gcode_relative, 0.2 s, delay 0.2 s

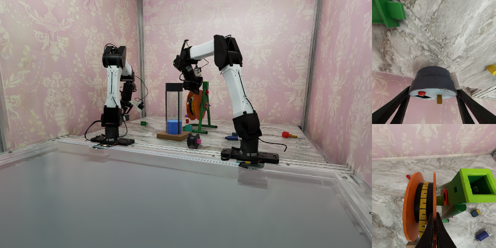R 359 8 218, 71 -11 -70, -11 -99 4, 5. L 305 460 79, -5 21 -98, -96 -29 -1, 82. Camera -796 -343 273, 92 33 -19, 34 -94 0

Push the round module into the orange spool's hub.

T1 G91 G1 X0.0 Y0.0 Z0.0 A0.0 B0.0 C0.0 S0.0
T2 G91 G1 X14.9 Y-39.0 Z7.3 A-10.0 B-4.6 C-4.6 S39.9
